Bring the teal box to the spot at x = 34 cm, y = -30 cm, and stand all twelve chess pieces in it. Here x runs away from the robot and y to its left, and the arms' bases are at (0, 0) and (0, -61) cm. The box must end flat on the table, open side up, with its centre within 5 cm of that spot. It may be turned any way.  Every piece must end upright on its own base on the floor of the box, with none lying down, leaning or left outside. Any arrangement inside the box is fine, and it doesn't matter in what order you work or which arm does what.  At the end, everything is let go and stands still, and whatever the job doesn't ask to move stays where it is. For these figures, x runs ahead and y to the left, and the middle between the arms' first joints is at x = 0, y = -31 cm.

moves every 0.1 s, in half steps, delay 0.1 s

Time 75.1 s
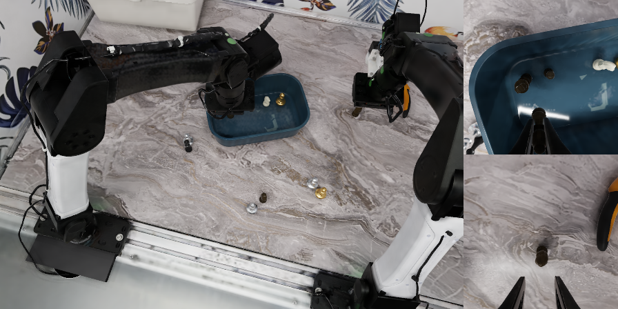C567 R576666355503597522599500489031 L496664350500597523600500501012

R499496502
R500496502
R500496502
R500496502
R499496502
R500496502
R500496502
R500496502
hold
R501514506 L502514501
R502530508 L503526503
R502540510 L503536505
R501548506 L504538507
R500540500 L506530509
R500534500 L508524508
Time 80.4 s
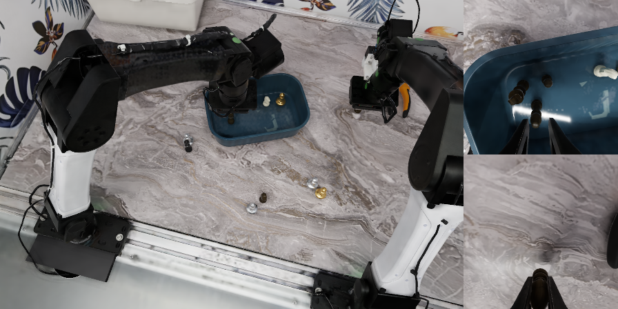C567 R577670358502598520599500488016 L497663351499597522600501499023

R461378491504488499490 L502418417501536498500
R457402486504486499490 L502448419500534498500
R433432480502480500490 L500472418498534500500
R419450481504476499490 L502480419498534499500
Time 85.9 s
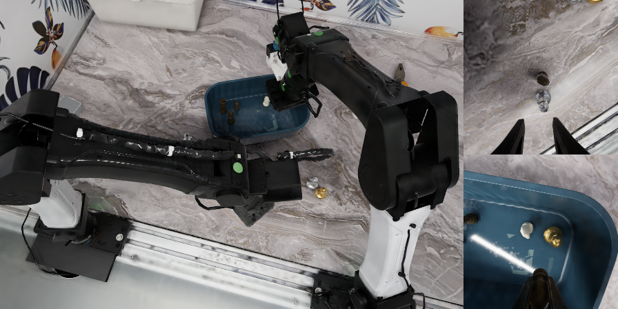C567 R528667355493598520594500535016 L507666294517597515561501421032

R498536507 L512536497
R498520509 L512524497
R498512509 L512518497
R498510509 L514516497
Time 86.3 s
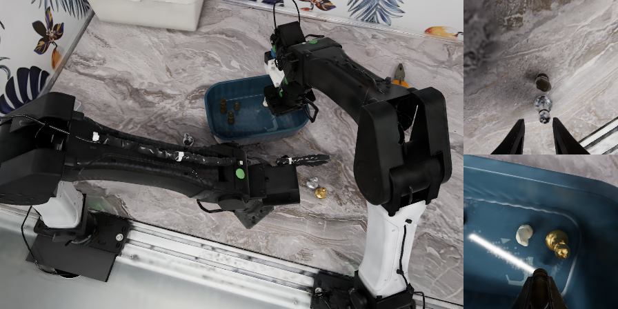C567 R527672355493598519594500535016 L508670294517597515561501421032

R498514507 L510520498
R499518504 L507522496
R499518504 L507522496
R499518504 L508520498
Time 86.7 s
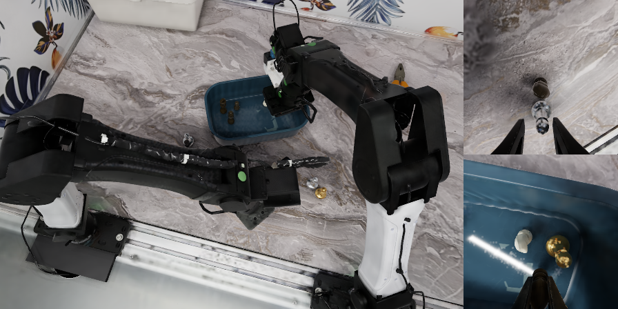C567 R527675356493598520594500535016 L508673294518597515561501421032

R499512504 L507514496
R500506502 L505508497
L505504497
L503504497
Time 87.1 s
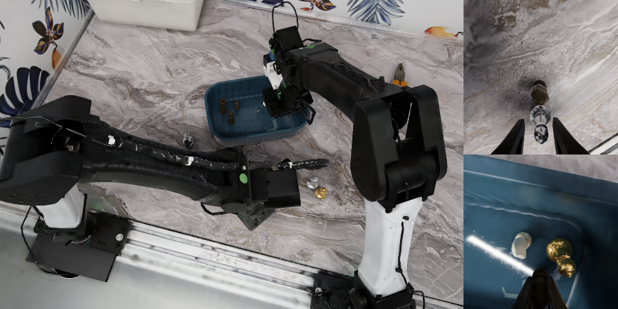C567 R527676356493598520594500535016 L509674294518597515561501421032

L501504498
L501504498
L501504498
L501504498
L501502496
L501502498
L501502498
L501504498
L501504498
L501504496
L501504496
L501502498
L501504498
L501502498
L501502498
L501504498
L501502498
L501502496
L501504496
L501502498
L501502498
L501502498
R500500500500500500514 L501502498498500500468
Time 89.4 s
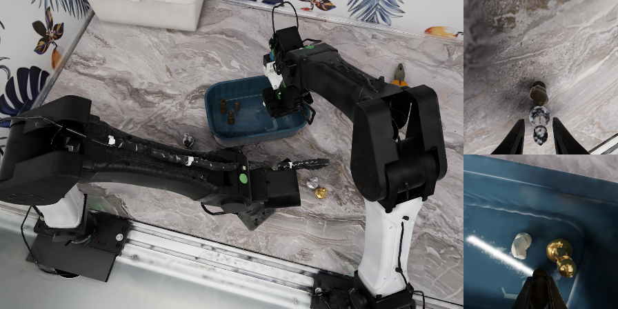C567 R527676356493598520594500535016 L509674294518597515561501421032

R500500500500500500512 L501504498498500500468
R500500500500500500510 L501502498498500500488
L501502498498500500491
L501502498498500500491
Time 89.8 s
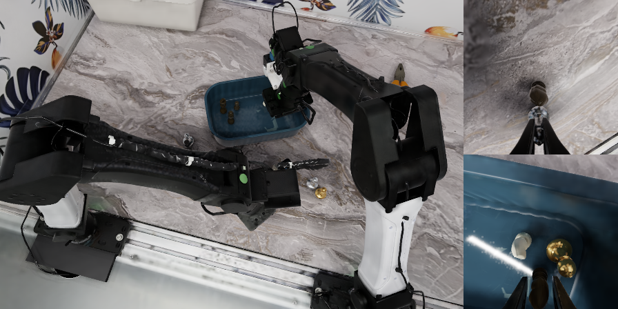C567 R527676356493598520594500535026 L509674294518597514561500421010

L501502498498500500491
R500484500 L501484498
R500466500 L500466498
R500436502 L502430500
R498404507 L506396500
R503374497507502502500 L496368516501492496491
R513362478505502503500 L480352528501484496491
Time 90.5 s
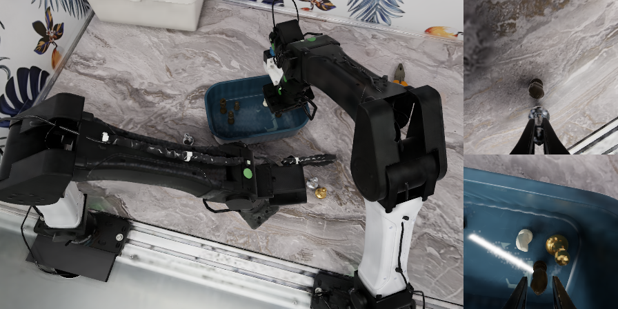C567 R527669357493598519594500535026 L511665294518598514561500421010

R528388447502504501500 L455388551500474498491
R534414431504504501500 L440430571500468502491
R540446422504506501500 L428468582499464504491
R534470440 L446482557501472504491
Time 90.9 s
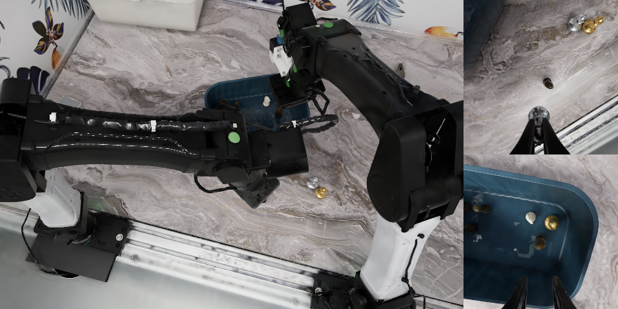C567 R530657347493598519594500535026 L506653303517597516570499429010

R528476449504506501500 L452486554500474502491
R524476448506506500500 L458482562501472498491
R526474433509508502500 L454480578503468497491
R519466454511508501500 L462478563503474495491
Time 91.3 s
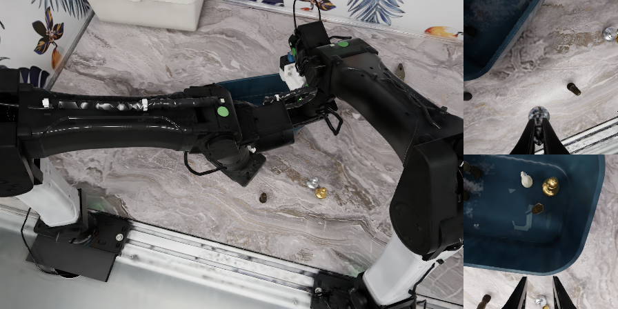C567 R535658336494599516594500534026 L499654313512598517579501439010

R512466458511510503500 L471478563503474495491
R506472451511510501500 L474480569503472497491
R505480431509510502500 L476480583503468497491
R503478448506508500500 L482478568503474497491
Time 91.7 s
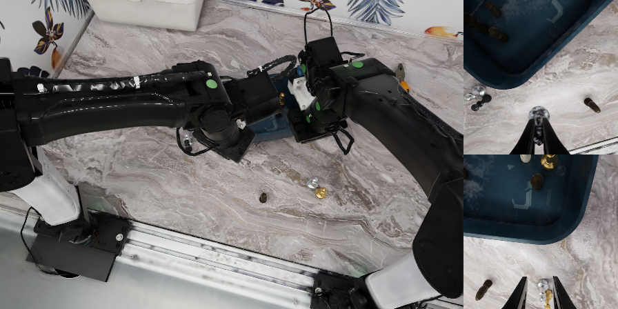C567 R537657326493598517595501531026 L495653324510598518587500450010

R490474453509508502500 L497482569503474497491
R485478448508510500500 L504486573501472498491
R480484429508510498500 L508488589502468500491
R489482447508510498500 L501488570502474500491
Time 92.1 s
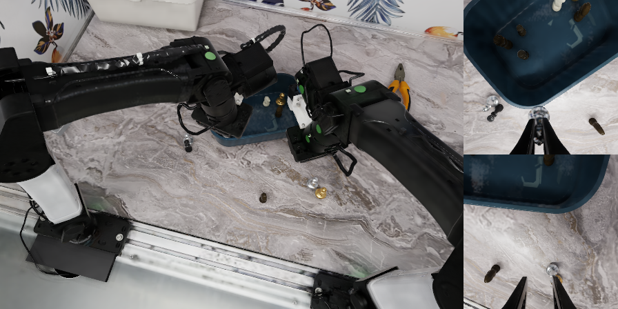C567 R533656316492598518595502530026 L495652336509598520592500461010

R484480454508512498500 L508488564502474500491
R477484452506514499500 L517486566502472500491
R468486438505514497500 L531486581504466499491
R478486454505514497500 L516490564504472501491
